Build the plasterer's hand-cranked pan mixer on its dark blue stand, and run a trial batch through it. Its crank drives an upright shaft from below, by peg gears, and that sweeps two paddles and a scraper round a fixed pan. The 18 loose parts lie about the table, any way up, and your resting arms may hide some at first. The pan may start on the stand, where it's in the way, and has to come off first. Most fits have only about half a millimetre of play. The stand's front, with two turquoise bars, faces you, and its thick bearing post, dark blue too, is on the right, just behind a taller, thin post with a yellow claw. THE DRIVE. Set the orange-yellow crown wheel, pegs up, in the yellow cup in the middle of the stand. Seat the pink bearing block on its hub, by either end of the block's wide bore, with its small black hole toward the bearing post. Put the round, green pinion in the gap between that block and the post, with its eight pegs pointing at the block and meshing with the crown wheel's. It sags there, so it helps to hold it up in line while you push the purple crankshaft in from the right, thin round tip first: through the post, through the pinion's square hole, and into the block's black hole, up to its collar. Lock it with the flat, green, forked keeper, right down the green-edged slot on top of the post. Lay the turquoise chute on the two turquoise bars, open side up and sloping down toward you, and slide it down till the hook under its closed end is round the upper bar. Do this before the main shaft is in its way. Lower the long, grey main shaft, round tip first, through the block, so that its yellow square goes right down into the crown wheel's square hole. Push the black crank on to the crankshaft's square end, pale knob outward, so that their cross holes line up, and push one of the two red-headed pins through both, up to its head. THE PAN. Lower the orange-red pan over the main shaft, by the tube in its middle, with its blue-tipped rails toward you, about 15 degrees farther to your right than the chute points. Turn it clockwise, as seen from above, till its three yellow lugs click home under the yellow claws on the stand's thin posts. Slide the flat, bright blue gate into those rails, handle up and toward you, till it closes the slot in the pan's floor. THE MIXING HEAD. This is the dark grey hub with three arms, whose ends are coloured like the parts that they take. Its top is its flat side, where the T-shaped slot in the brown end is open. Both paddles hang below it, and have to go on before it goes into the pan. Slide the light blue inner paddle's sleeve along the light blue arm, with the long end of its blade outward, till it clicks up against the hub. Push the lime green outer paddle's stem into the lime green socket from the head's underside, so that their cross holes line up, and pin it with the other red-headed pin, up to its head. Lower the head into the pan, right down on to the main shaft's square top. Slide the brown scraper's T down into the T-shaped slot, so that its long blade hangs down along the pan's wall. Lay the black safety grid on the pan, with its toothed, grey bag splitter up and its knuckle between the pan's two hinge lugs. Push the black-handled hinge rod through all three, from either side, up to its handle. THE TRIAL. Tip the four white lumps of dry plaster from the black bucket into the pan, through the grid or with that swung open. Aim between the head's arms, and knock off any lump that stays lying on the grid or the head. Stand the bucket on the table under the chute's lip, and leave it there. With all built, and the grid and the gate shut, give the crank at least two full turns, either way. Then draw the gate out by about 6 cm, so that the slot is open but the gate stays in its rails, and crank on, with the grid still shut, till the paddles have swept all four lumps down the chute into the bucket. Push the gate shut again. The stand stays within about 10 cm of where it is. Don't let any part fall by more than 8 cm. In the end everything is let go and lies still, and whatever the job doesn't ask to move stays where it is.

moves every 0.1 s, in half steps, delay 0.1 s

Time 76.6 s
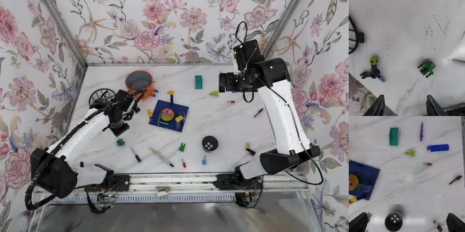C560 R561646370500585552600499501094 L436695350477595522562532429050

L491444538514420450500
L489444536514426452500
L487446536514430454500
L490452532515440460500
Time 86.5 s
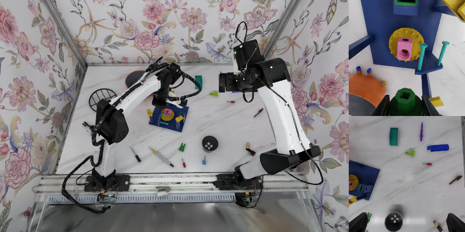C560 R561646370500585552600499501094 L490693379494599512475510404038

L597548485464510472490
L561540470469508482490
L540528466476506485490
L526510468483504490490
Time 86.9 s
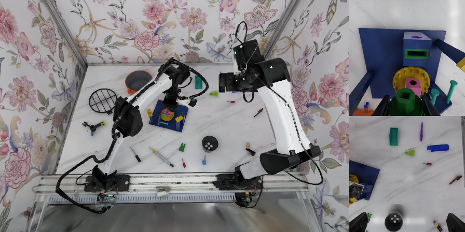C560 R561646370500585552600499501094 L502703380503600498473499404038

L521500473489504491490
L517498480491504491490
L516498482493504493490
L516498482493504493490
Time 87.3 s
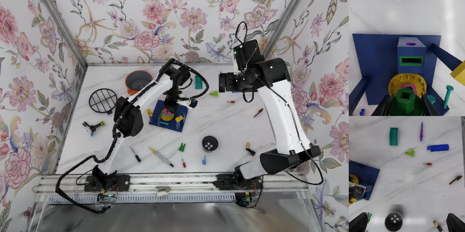C560 R561646370500585552600499501094 L503704379504600495473496404038

L516496484493504493490
L514496486495502493490
L509496491495502495490
L503496496
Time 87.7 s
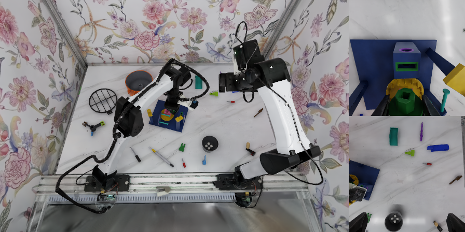C560 R561646370500585552600499501094 L504704377506599492471494404038

L500496498
L500496500
L498496500
L498496502
